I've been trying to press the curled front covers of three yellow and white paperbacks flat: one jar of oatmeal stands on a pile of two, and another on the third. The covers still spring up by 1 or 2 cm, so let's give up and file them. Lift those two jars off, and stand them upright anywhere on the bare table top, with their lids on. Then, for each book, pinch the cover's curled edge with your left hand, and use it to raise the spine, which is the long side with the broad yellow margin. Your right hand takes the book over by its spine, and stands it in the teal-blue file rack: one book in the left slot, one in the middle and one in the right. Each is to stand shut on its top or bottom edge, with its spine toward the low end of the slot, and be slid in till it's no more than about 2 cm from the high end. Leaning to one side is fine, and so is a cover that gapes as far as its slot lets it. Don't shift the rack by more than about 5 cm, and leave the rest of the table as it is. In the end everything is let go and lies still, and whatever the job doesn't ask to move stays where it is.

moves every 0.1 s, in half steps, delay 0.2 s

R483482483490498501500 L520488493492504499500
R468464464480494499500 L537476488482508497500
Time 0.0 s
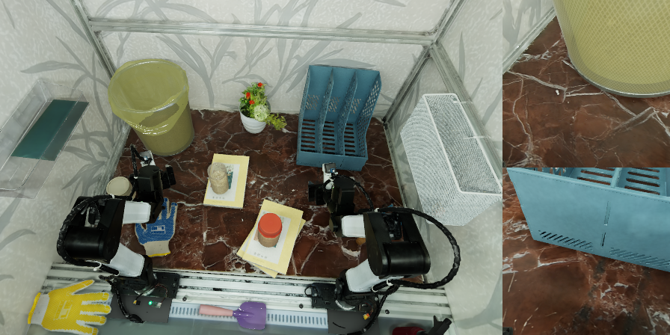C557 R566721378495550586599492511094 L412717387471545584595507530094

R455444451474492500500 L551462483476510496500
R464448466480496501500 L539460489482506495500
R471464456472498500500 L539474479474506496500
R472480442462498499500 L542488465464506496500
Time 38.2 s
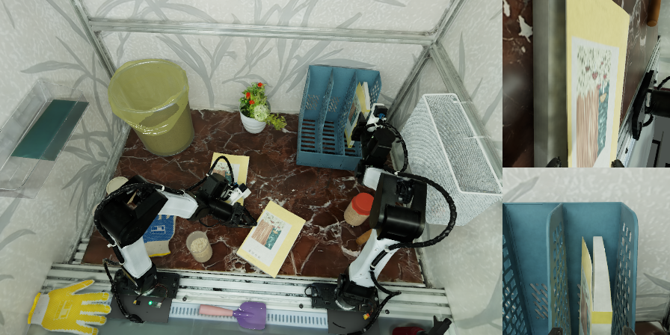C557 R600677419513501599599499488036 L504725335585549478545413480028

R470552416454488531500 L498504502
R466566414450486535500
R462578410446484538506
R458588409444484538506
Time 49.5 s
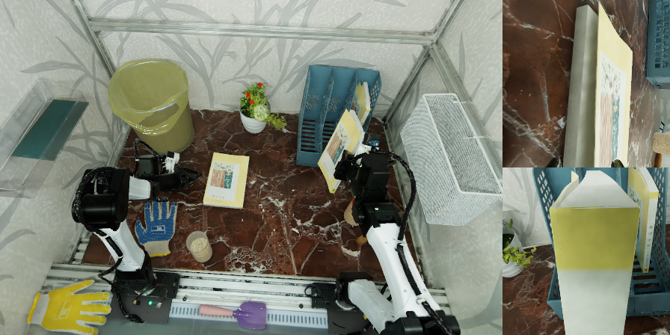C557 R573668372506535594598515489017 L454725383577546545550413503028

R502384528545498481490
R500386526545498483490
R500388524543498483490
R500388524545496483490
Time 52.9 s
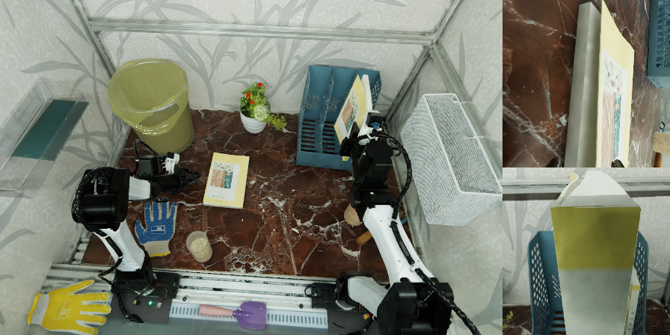C557 R577653386513506599599500487017 L454726383577546544550413504028

R508476560516500499490
R508478562516500499490
R508486568514498499490
R512498583512500499490
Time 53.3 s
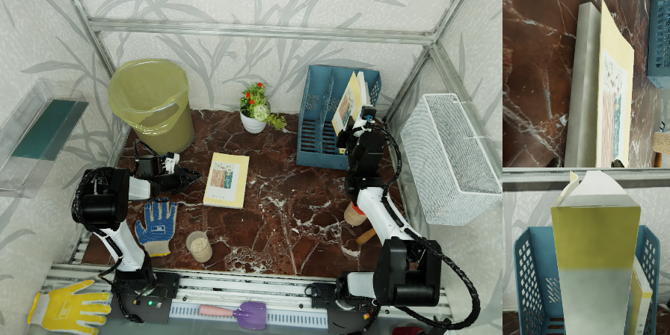C557 R579659398513506599599500486017 L454726383577546544550413504028

R510502563508500499490
R508508564508500497490
R510506567510498497490
R511506577512498497490
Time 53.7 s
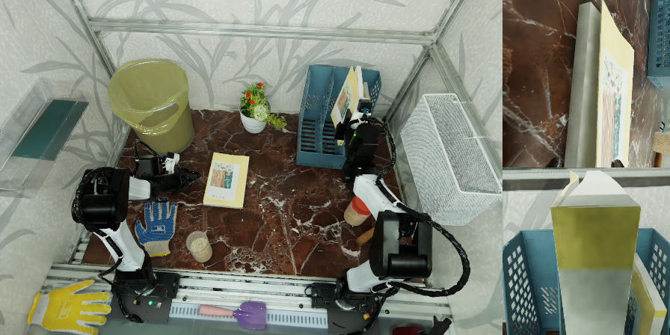C557 R580663408514505599599500486017 L454726383577546544550413504028

R511524575510500497490
R507536570508500497490
R504530558510500497490
R503536552510500497490
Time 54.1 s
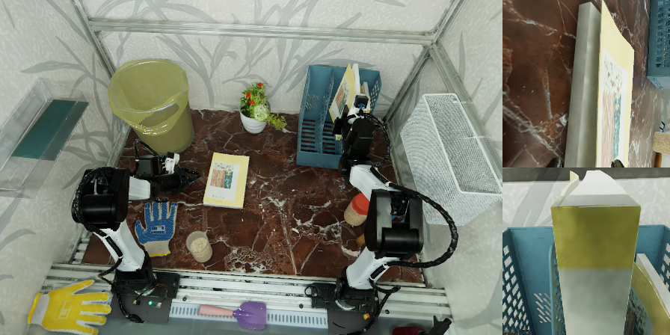C557 R581668418513504599599500487017 L454726383577546544550413504028

R503542548510500497490
R503538544510500497490
R503546546508500497490
R501548544506500498490
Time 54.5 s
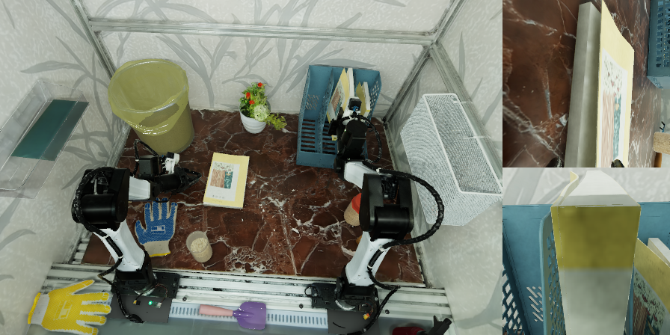C557 R581679425513504599599500487017 L454726383577546544550413504028

R501544542506500498490
R502532532506500498490
R502526524
R501520518506500498490
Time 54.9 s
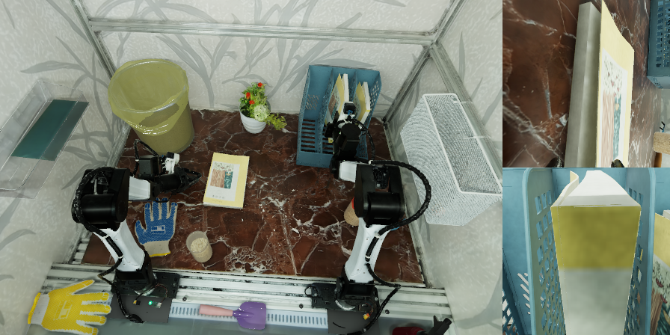C557 R581689431513505599599500487017 L454726383577546544550413504028

R501518516
R501518514502500498490
R503514514
R503514512
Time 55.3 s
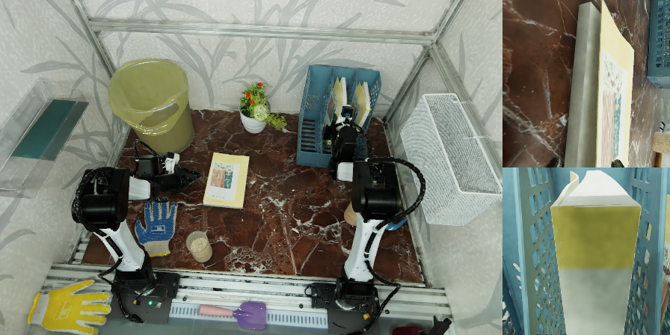C557 R581693432513505599599500487017 L454726383577546544550413504028

R503516512
R503520512500500498490
R503524510
R503522510
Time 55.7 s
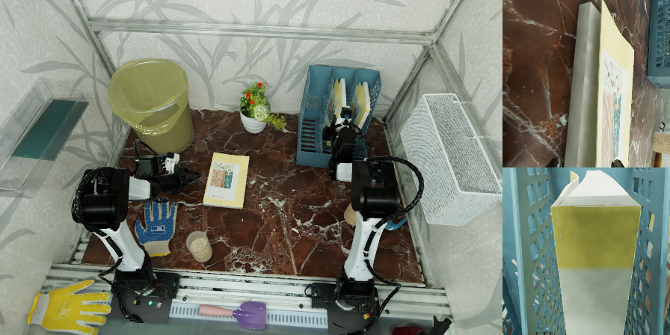C557 R581695432513505599599500487017 L454726383577546544550413504028

R503516510
R503512508
R503508508
R503506508
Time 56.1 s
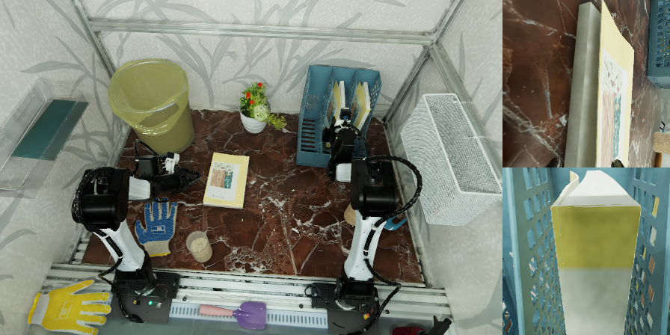C557 R581697433513506599599500487017 L454726383577546544550413504028

R503508508
R503508508
R503506508
R502502506
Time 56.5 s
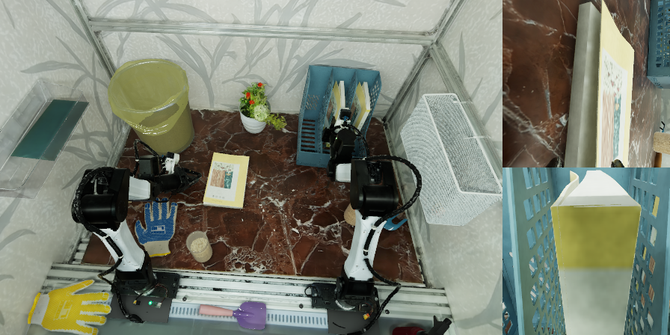C557 R581698433513506599599500487017 L454726383577546544550413504028

R502502502
hold
hold
R500502500498500500520 L526504500502498500500
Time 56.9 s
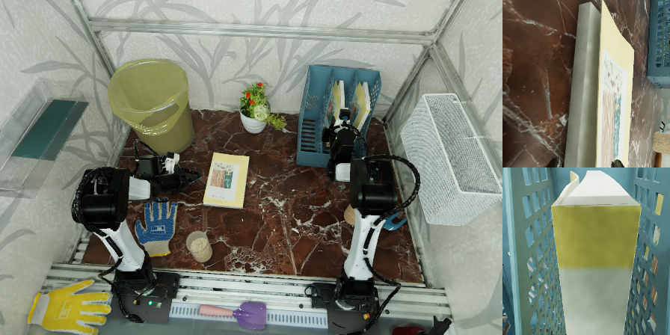C557 R581698434513505599599500487017 L454726383577546544550413504028

R500502500498500500520 L550510499504496500500
R499488486496500500517 L546510501
R498496470486500501500 L527506508502494500500
R495486448480500501500 L501506518500490500500
R492470432480500501500 L493510516498490502500
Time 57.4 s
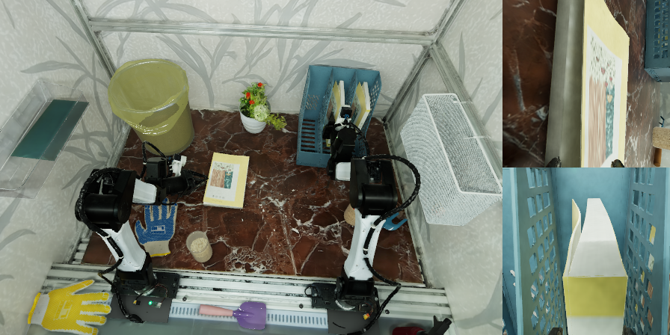C557 R582693434513499599599500487036 L460726380578545543549413501028

R492476434480500501500 L493512513498492502500
R490486433480500501500 L493514511496494502500
R487506431476500502500 L494514506496494502500
R487514427474500502500 L496512504
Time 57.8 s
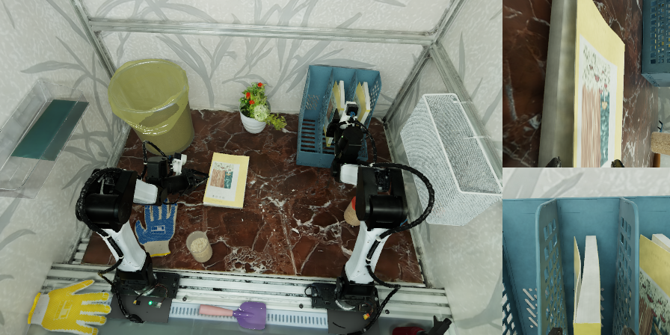C557 R581680426513496599599500487036 L460725382577544546549413501028

R480522437465492510500 L498504504
R469534450453484517500
R453556459444476526505
R443576464436472530505
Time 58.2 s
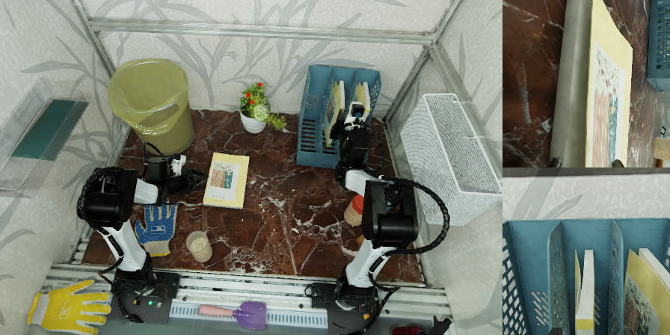C557 R581672417512497599599501488036 L460727383576546547550413504028

R436582466432470533505 L508498501
R427580463432470533500 L512498503502500498500
R417580457432468535500 L518498503
R409582454432468535500 L520498501
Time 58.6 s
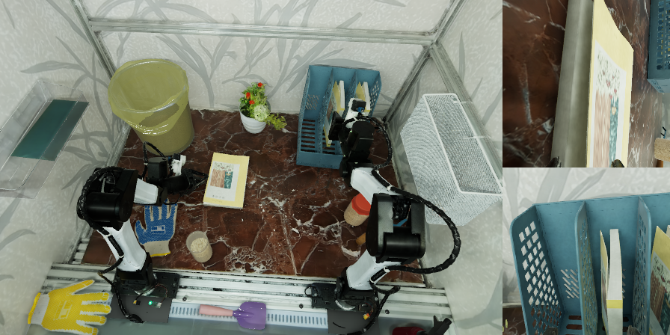C557 R575673414499516599599511499042 L460727383576546547550413505028

R405584452432468535504 L528494498500500500500
R402586448432468535504 L532492496
R400588448432468533505 L538488493
R398596449430468533500 L540480493502502500500
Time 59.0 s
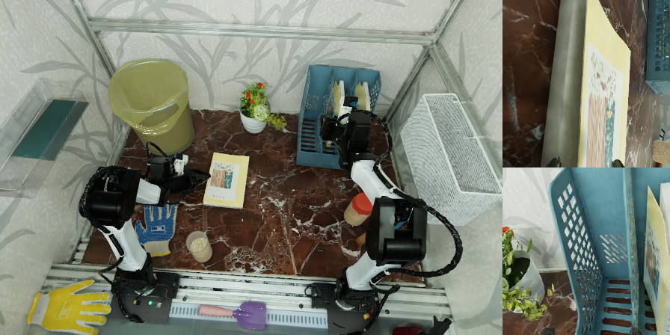C557 R564676413481534592596525510045 L463727383576545547549413504028

R396606449428470531500 L528480496504500500472
R396612445426470531500 L514478499504500500472
R396610443426470531505 L504478504506500498489
R398602441428470531505 L502482502
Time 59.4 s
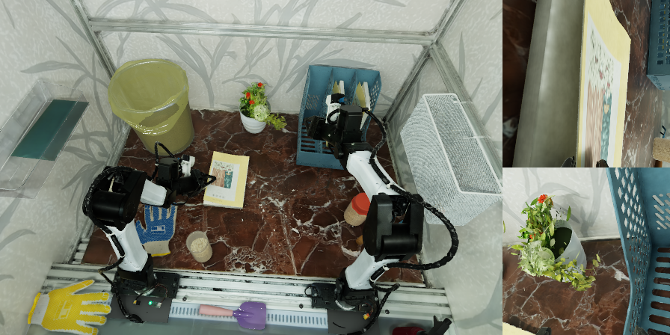C557 R550680411462546580589541519049 L468727382576546545549413506007

R426584445441478522500 L502484502506500502500
R426580443441478520500 L502484502506500502500
R420576441439476522500 L502484502506500502499
R434568448447482518500 L500490500
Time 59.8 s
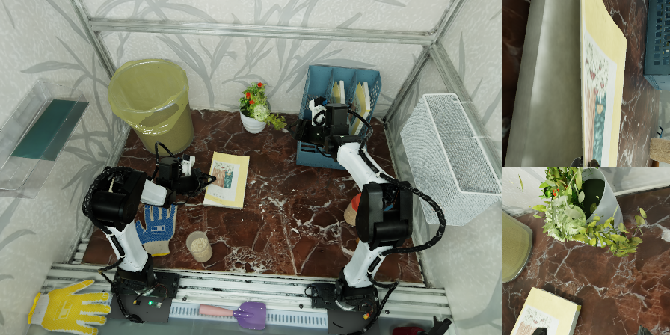C557 R537687409446555564580556520054 L468726382576546545549413506002

R428574443443478520500 L502470494509502489499
R424576437437476520500 L503448488515504479499
R412574440433472524506 L493426488514504471499
R405576434431470525506 L483410491512504467499
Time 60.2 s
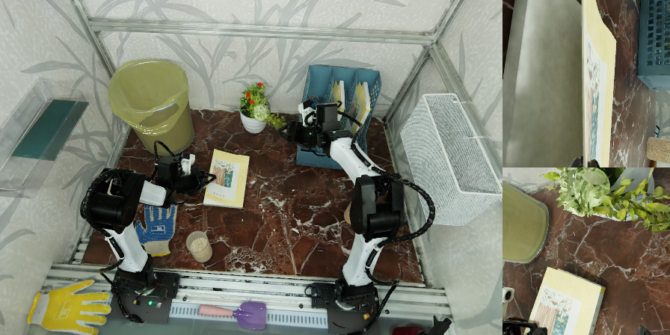C557 R528691408435557550573566520054 L469723382577543547548412502002

R431568432439478518500 L486428495504504472499
R441560432441480516500 L478438495502504470499
R452550435445482514500 L476450494498508468499
R450546439447482514500 L471452492498508466499
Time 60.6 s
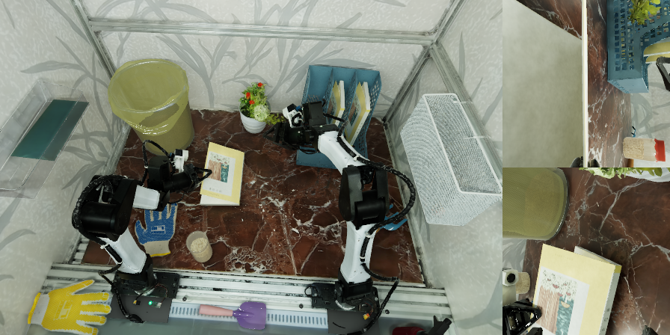C557 R516697406423556532563576516059 L466714382580532551538408497002

R458548439451484511500 L477458491498508470499
R462548436451486509505 L491472491499510480499
R466544440452488507505 L503484488499510486499
R470540446456488507500 L509490487499510490499
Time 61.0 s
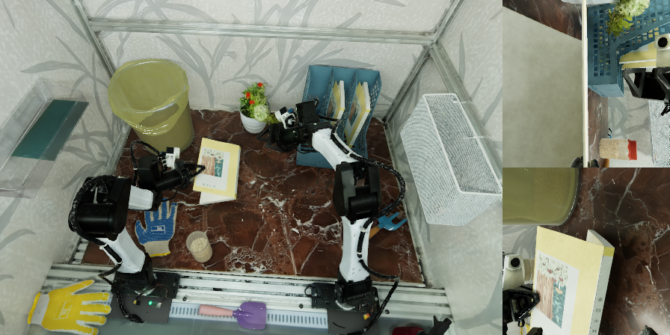C557 R510699404418553521556582513060 L460708383583522552527404499002

R472540446456488505500 L509492487499510492499
R474540446456488505500 L509494487499510492499
R474540446456488505500 L509494487499512492499
R474540444456488505500 L507496489500510494499
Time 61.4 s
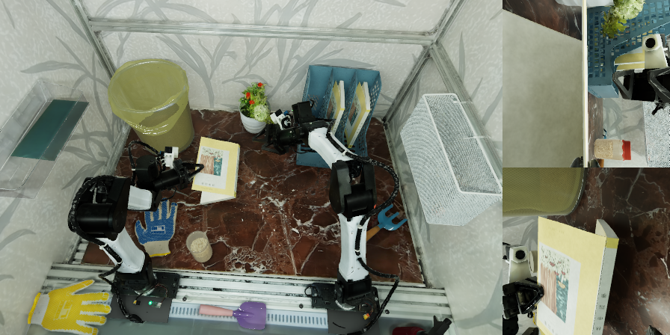C557 R506700403415550514552585510064 L460707383583520552525403499002

R478540445460490503500 L505500492500508496499
R484536447462492501500 L502502496
R489534451466494498500
R493532454468496498500
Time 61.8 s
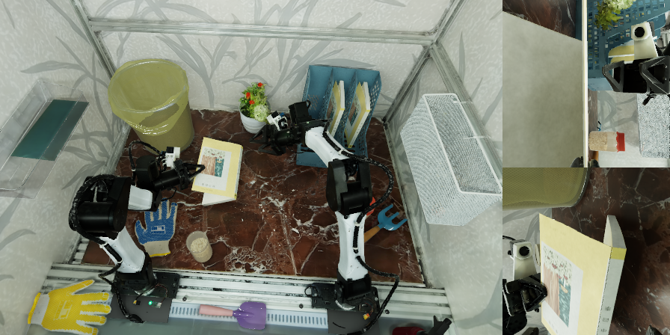C557 R504701402413548508549587507064 L461706381586518548522402498002

R493534454468496496500
R493534454468496496500
R495534458470496496500
R498528466474498496500
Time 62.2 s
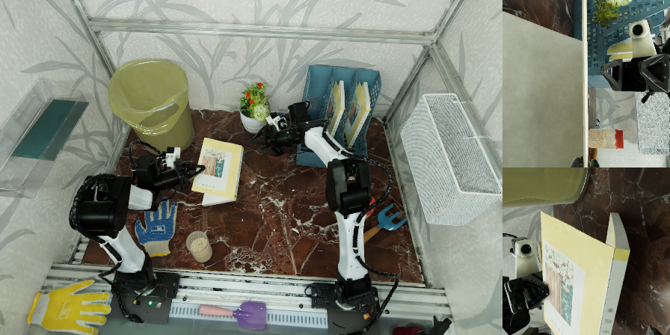C557 R503701401412548506548588506064 L461706381587517547521402497002

R502520474480500497500
R505510484488500497500
R503506490494500498500
R504504494
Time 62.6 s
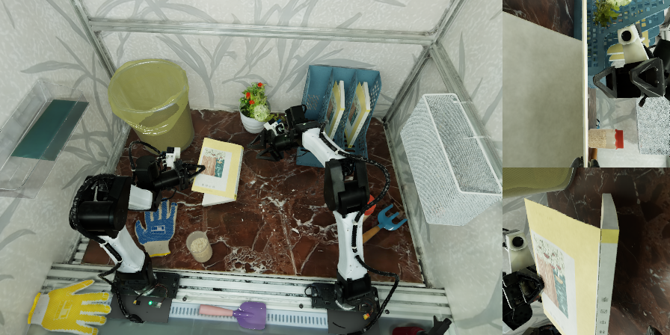C557 R502705397413549500549587497064 L461706381587517547521402497002

R502502498
hold
hold
hold
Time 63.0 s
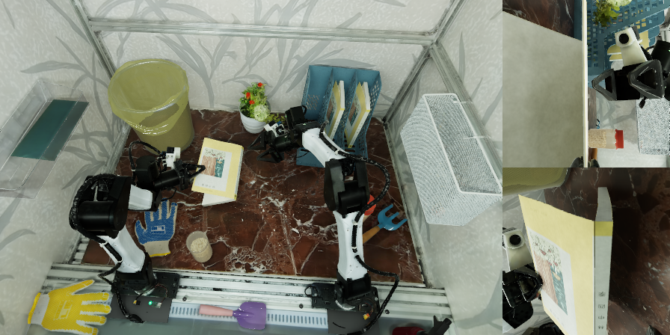C557 R503705396413549499549587495064 L461706381587517547521402497002

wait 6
R474510498502500498500
R447522491
R437528490500500496500
R427534493499502492500
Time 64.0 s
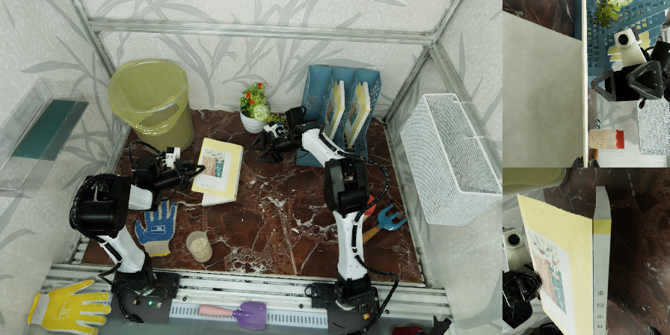C557 R501706396413549499549587495064 L461706381586517547521402497002

R426536501501504492500
R438544508499508490500
R447550510499508492500
R451550515499510492500
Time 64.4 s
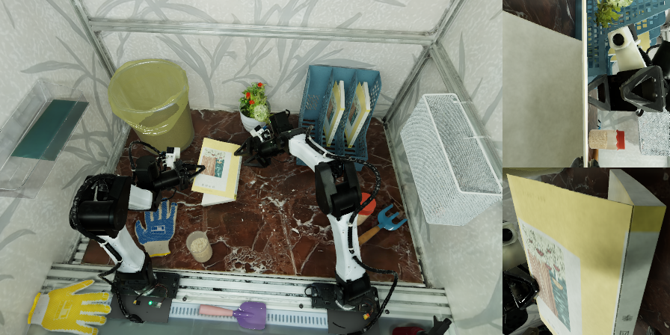C557 R489709392414550496550586498064 L461706381586518547521402497002

R473542518500510494484 L502514502494500500499
R489536517500508496484 L502530502488500503499
R503530516500508496474 L504544504484500505499
R505522514502506498482 L506552502480500505499
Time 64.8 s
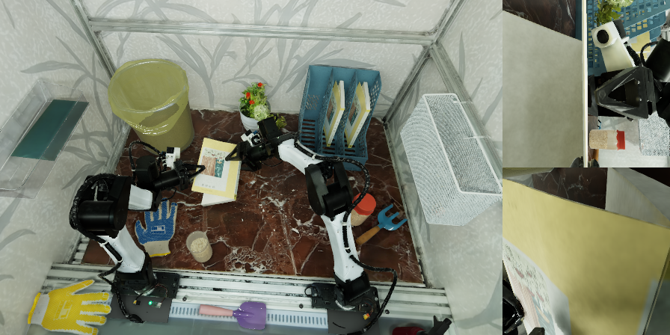C557 R482715391415552496552585496053 L461707381586518548522402498002

R503518514502504500474 L510554503478502505499
R503514512502502502483 L510552503480504505499
R501512512502502502477 L510534503486504503499
R505516510500504498484 L510510503
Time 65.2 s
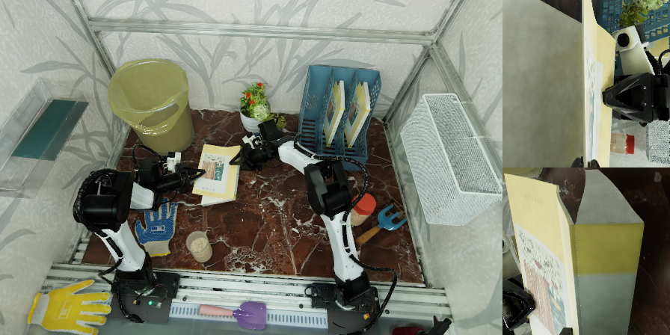C557 R483717392415553497553585496020 L460715381585525547524403508002

R501512508500504498484 L510500501
R503512508500504498484 L510500501
R503512510 L508500501
R503512510 L508500501500504502520
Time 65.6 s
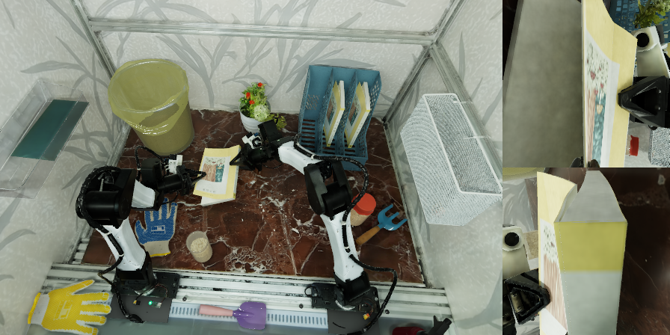C557 R483718392415553497553585496017 L460718382584528546525404512002

R503510508 L508500501500504502520
R503510508 L508500501500502500514
R502510506 L504502498
R500510504 L502502496
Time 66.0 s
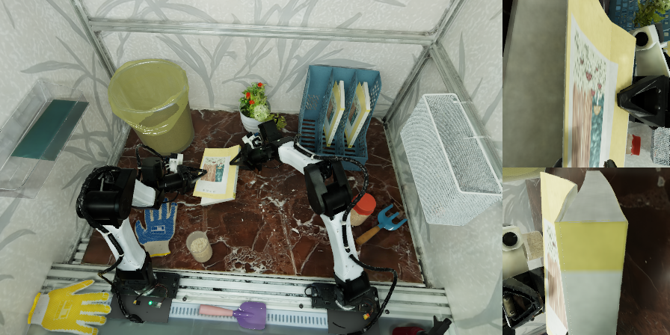C557 R483718392415552498552585496017 L461718382585528545526404510020

R500510504
R502510504 L481492487
R502508502 L462484478
R502508500 L448476465498502500508
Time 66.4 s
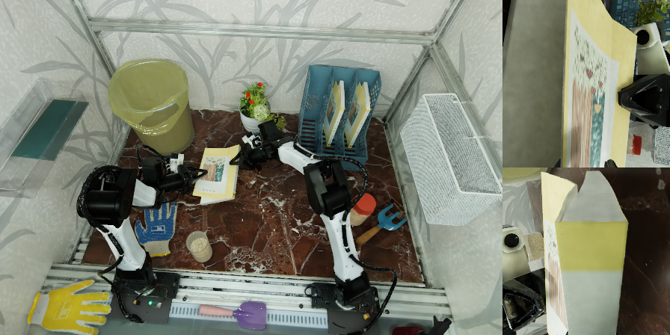C557 R483718393415552498552585496017 L461718382585528545526404510020

R502506500 L439466458500502500508
R518480499508502495490 L457472461500506500505
R534456496518504495490 L478488463498508498500
R546430491528506492490 L490500469494510496500
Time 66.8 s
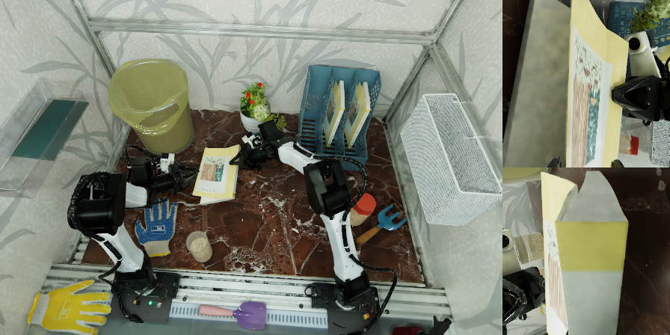C557 R483718393414552498552585496017 L453714381583528548527404510028

R544428491528506492490 L494500474494508496500
R546408497538506491490 L491494481498506498500
R550392501546504493490 L489486487
R556378500552506495490 L487482491
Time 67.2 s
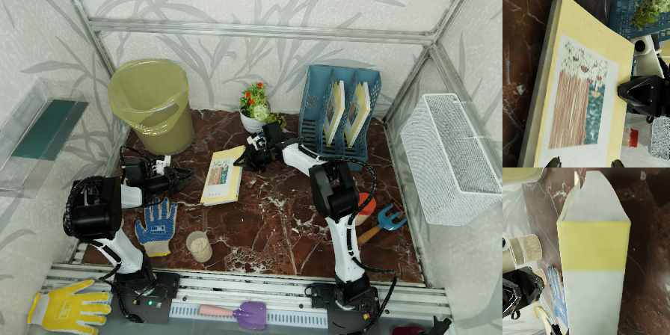C557 R487716390417556503556583496017 L451715378584530545527404512028

R560366504556508494490 L488476495
R560360504558508496490 L490474497
R548362505556506498490 L490474497
R546356501558506500490 L490474497
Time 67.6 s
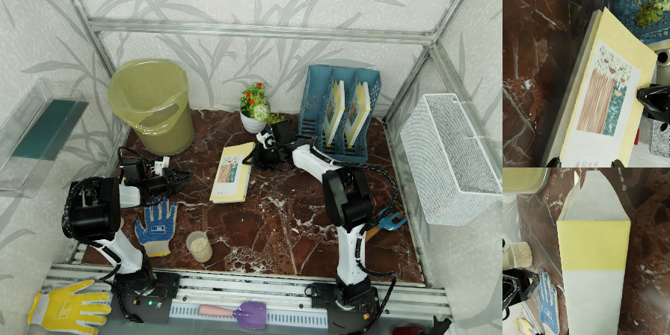C557 R497709389423562516563577503017 L449715377584530544528405513028

R546350499560508500490 L490474499
R540356499556506502490 L492474497
R542352503560508500490 L490472497
R546350503562510498490 L488472497
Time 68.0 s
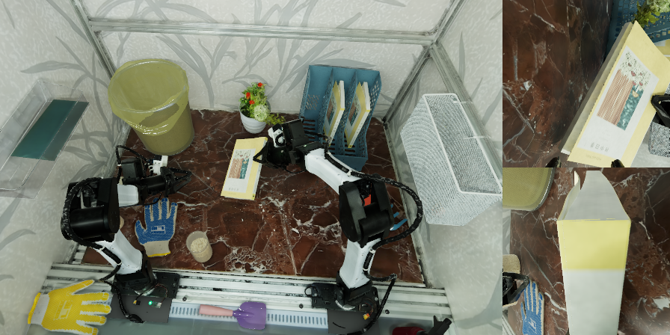C557 R506701388431565531571570509017 L448714377584530544528405513028

R538366501556508500490 L488472497
R544362501558510498490 L488472497
R550358503562514496490 L486472495
R538372501554510498490 L488474495
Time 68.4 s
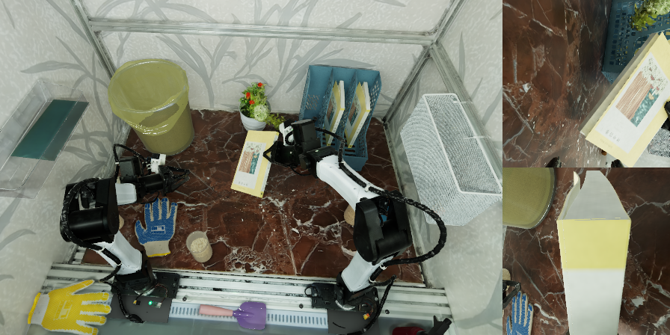C557 R514693387439564546577563514017 L447713378584530544528405512028

R544362501558512494490 L491476493
R548358503562516492490 L497478492
R560358496565520486490 L497480492504502496500
R564352496567524484490 L498478494504502496500
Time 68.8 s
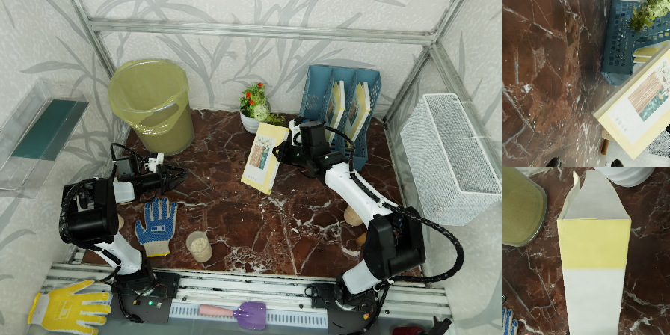C557 R522686386449562560583554515017 L445712378584531544528405513028

R564350498569524481490 L498478494504502496500
R564352500569526481490 L498482494
R564356498569526479490 L500490496
R564358496569526477490
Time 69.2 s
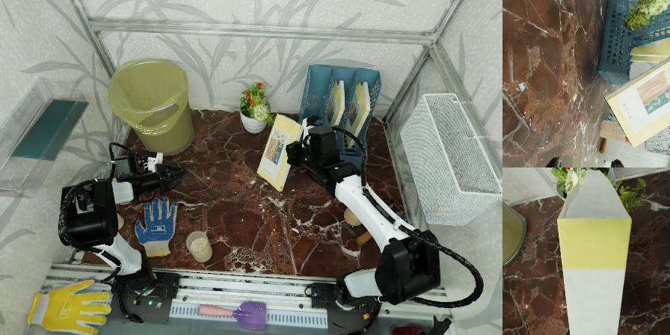C557 R533678384466556575591539512017 L445710377585529544527404511028

R560356492569526475490
R555354490567526476490
R538362493559518486490
R536364494557516486490
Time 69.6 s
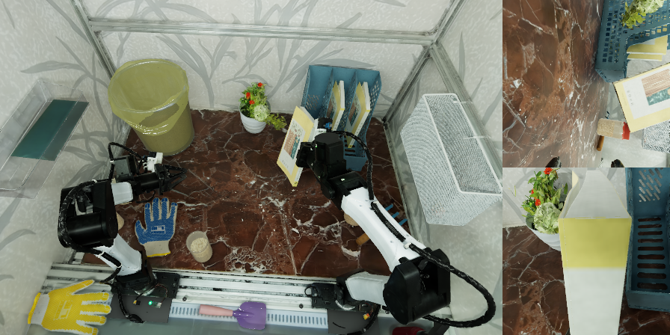C557 R544673382486547587598521504017 L445709377585528544526404511028

R534370492555516488490
R533374488553514488490
R523378488550510495490
R519378489550508497490
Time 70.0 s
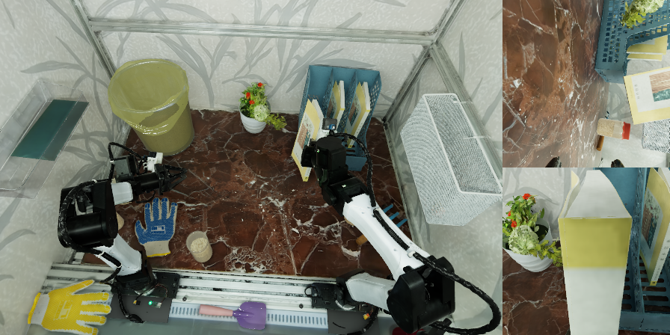C557 R550668382500538592600508496017 L445709377585528544526404511028

R517380487548506497490
R515382485546506497490
R515382485546506499490
R513382485546506499490
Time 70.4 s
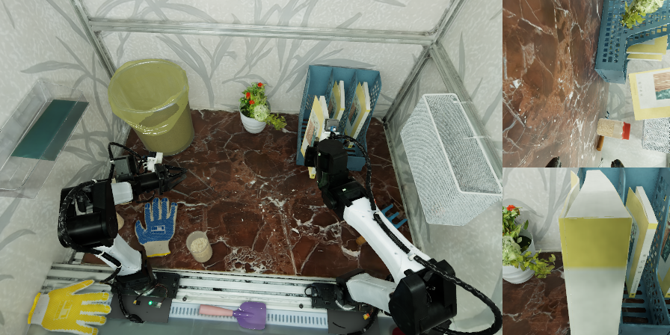C557 R553666382508532595600500491017 L445709377585528544526404511028

R515384483546504499490
R511388483544504501490
R507390484540500505490
R503394484539498507490
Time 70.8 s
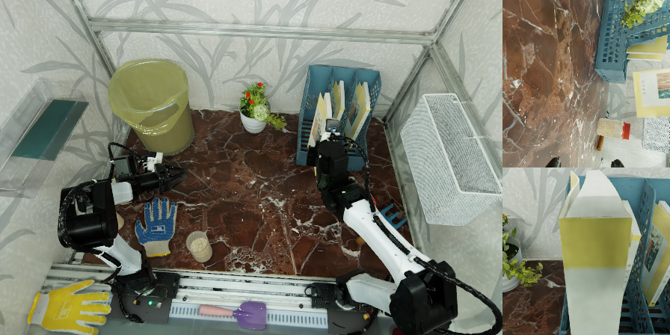C557 R556664382514526595599494487017 L445709377585528544526404511028

R499396484537496510490
R499398484537496510490
R499400484535496512490
R497408486533496512490
